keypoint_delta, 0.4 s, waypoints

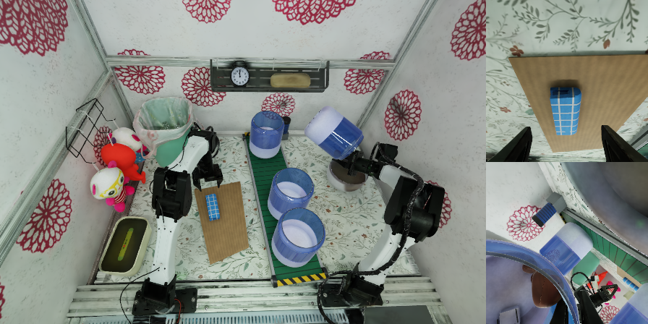R 411 730 609, -68 37 63, -22 71 -66, 10. L -119 804 507, 5 98 -21, 97 -1 23, 69. Camera 888, 2 78 62, 100 -2 0

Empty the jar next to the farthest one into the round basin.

R503502495484492486488478500 L500500500504500501495500499
